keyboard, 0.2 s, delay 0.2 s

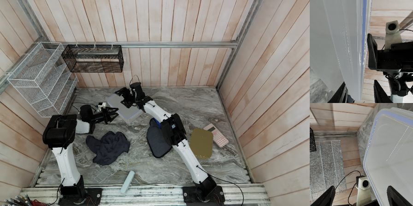R -235 762 663, -84 37 41, 33 93 -17, 78. L -248 807 579, 85 15 50, 9 -99 13, 41. Camera 890, 0 78 63, 100 0 0

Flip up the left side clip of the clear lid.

R> d1 L> a1 s1 x2
